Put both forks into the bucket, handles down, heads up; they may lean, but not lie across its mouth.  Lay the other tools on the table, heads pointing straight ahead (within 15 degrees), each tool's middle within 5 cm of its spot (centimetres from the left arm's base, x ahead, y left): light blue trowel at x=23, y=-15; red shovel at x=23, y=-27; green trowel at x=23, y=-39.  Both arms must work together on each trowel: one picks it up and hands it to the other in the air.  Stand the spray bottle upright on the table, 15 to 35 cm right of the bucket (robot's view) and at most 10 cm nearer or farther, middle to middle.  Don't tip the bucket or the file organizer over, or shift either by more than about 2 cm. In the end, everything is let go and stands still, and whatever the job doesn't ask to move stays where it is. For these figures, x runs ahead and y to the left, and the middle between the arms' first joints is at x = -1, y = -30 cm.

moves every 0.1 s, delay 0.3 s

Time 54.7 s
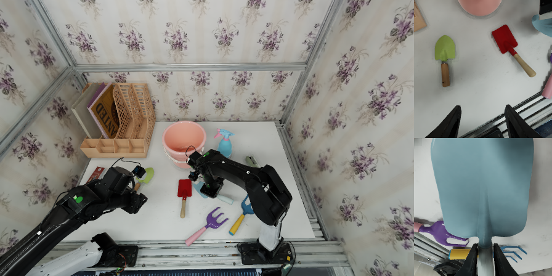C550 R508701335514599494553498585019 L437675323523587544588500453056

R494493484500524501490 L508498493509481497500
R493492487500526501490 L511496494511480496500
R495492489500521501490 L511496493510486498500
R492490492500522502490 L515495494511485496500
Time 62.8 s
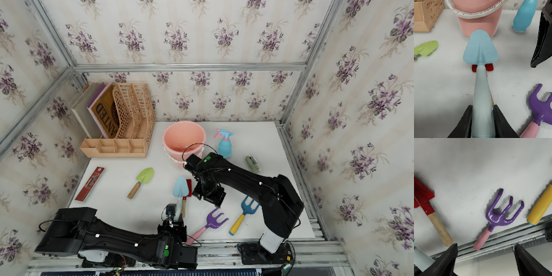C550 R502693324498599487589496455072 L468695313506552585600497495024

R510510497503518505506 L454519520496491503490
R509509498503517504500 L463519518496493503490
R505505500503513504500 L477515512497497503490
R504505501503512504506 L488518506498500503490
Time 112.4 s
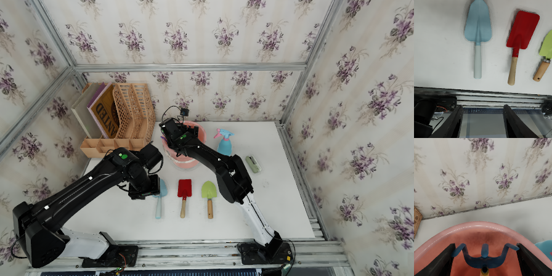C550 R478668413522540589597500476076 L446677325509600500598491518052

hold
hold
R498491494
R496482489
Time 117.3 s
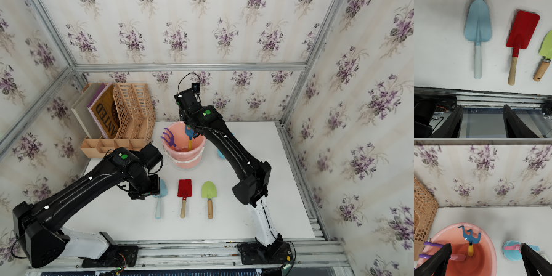C550 R490636404504554584600498497087 L446677325509600500598491518052

hold
hold
hold
hold
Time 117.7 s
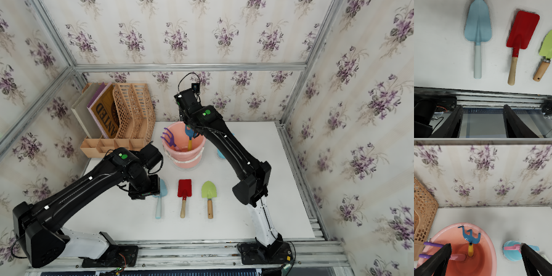C550 R490636404504554584600498497087 L446677325509600500598491518052

done
